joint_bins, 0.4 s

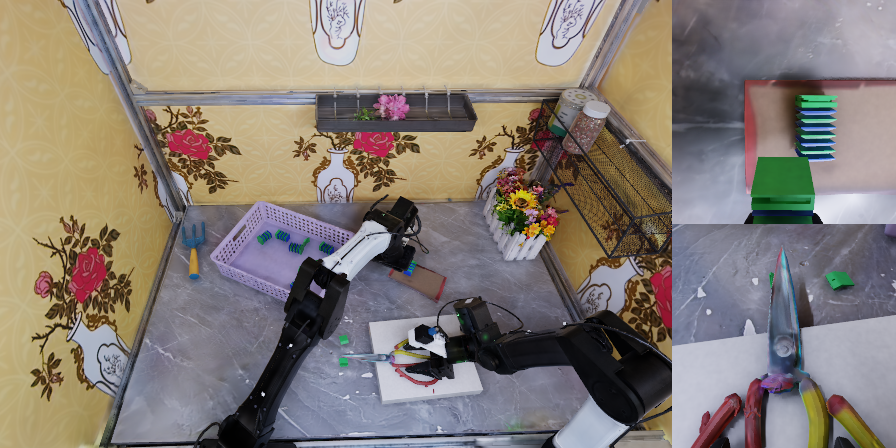R joints 30 98 30 17 -49 -41, 219 -43 41, 1 85 -53, 100 -2 -1, 50. L joints -33 145 133 -57 6 -7, 471 -26 65, 24 -26 -93, -47 -87 12, 22. Camera -147 113 910, 67 3 -74, 4 -100 0

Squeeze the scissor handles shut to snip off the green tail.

128 128 129 126 127 126 141 127 152 165 109 123 131 45
